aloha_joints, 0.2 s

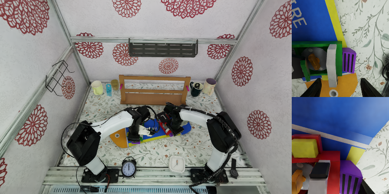R joints 33 105 66 -54 -1 94, 258 -131 36, -1 0 -100, -87 -49 1, 50. L joints -42 93 64 -62 0 49, 202 118 89, 1 0 -100, -100 5 -1, 63. Camera -140 60 876, 64 -1 -77, 0 -100 1
[-0.737, 1.623, 1.125, -1.080, -0.002, 0.863, 0.67, 0.579, 1.826, 1.152, -0.941, -0.026, 1.644, 0.54]

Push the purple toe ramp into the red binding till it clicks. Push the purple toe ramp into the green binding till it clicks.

[-0.737, 1.623, 1.125, -1.080, -0.002, 0.863, 0.68, 0.580, 1.832, 1.172, -0.947, -0.024, 1.644, 0.45]
